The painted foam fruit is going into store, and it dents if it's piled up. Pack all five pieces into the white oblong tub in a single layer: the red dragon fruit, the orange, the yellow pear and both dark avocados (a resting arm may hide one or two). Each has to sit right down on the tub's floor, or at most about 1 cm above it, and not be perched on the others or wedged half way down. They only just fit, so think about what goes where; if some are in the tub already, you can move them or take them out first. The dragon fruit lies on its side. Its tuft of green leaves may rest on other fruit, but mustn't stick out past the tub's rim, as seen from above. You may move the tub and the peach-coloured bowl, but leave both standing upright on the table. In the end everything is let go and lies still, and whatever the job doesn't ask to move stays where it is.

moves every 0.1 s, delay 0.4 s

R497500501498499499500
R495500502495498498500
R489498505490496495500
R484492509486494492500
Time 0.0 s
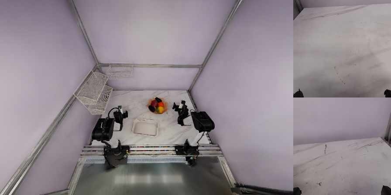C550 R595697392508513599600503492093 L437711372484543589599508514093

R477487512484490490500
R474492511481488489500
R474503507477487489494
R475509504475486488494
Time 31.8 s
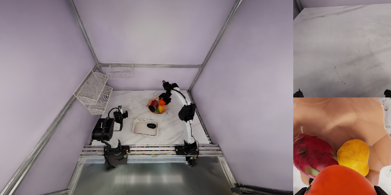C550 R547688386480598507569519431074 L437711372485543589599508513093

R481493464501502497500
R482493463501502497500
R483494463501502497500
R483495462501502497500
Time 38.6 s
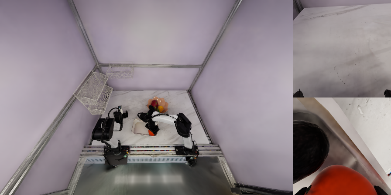C550 R520714319513598484570480432074 L437711372485543589599508513093

R497504503
R497503502
R497503502
R497503502
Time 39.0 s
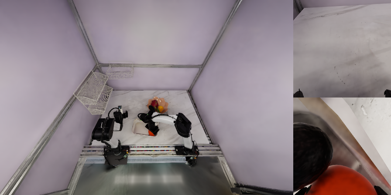C550 R520716319512598484570480432074 L437711372485543589599508513093

R497503502
R498502502
R499502501
hold
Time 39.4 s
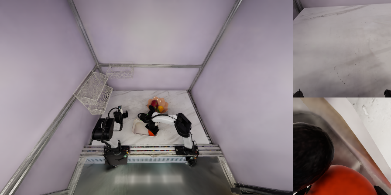C550 R520716319511598485571481432074 L437711372485543589599508513093

hold
hold
hold
R500499501500500500514
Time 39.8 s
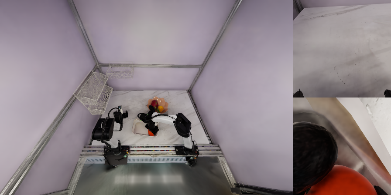C550 R520717320511598485571482432074 L437711372485543589599508513093

R499499502
R499498502500500500505
R499498502
R498492502
R498487503
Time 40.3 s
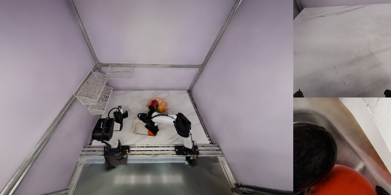C550 R520717320511598485571481432083 L437711372485543589599508513093

R496476505
R497467506500500501500
R498460506
R501458504500499500500
